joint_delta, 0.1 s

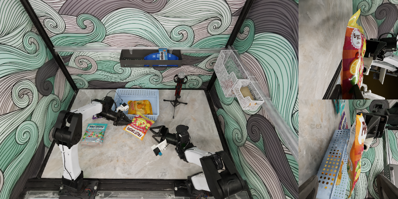R joints 18 77 16 43 -46 -102, 262 -92 147, 41 89 -22, 11 19 98, 76. L joints -15 119 84 -55 73 -1, 328 54 150, -25 -92 -30, -6 -29 95, 14. Camera -118 -74 912, 64 1 -77, 1 -100 0

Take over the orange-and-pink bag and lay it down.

R523553524538522529501 L500498498504497497486
